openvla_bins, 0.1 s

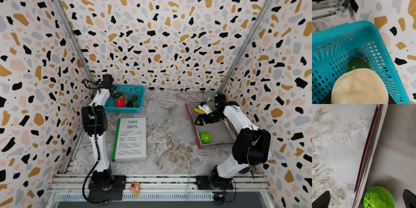R 309 122 870, -35 44 82, 90 -9 43, 100. L -358 -101 1022, -24 -6 97, 47 -88 7, 53. Camera 862, 2 -65 -76

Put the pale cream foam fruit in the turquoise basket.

130 130 127 128 126 124 246 127 131 134 128 128 128 122
